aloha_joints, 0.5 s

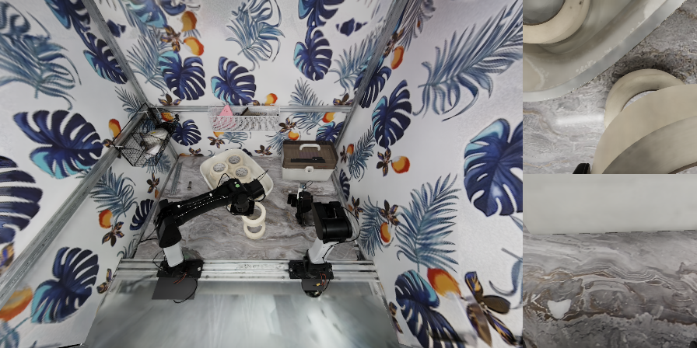R joints 5 97 23 46 8 4, 391 -294 45, 88 -6 -47, -7 -100 0, 93. L joints -57 106 96 -75 -8 -50, 221 10 151, 17 0 -98, -11 -99 -2, 23. Camera -152 -79 891, 64 1 -77, 1 -100 0
[-0.997, 1.846, 1.684, -1.307, -0.147, -0.868, 0.24, 0.080, 1.685, 0.406, 0.796, 0.135, 0.064, 1.00]

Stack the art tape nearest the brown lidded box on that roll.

[-1.039, 1.820, 1.429, -1.078, -0.173, -0.971, 0.00, 0.080, 1.685, 0.406, 0.796, 0.135, 0.064, 1.00]
